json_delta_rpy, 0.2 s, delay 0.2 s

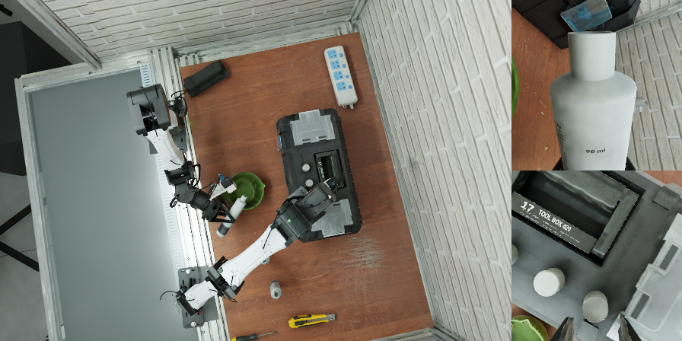R 426 -27 220, 35 23 -91, 54 -84 0, 36. L 173 -48 128, 78 -57 -26, -1 -42 91, 35. Camera 260 -65 1332, 1 13 -99, 99 -12 -1

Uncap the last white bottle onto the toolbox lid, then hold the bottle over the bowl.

{"right": {"position": {"x": 0.8, "y": 0.4, "z": 6.0}, "rotation": {"roll": 0.4, "pitch": -0.9, "yaw": 0.0}}, "left": {"position": {"x": 0.6, "y": 0.9, "z": -1.8}, "rotation": {"roll": -3.4, "pitch": 3.5, "yaw": 1.5}, "grip": 0.00}}
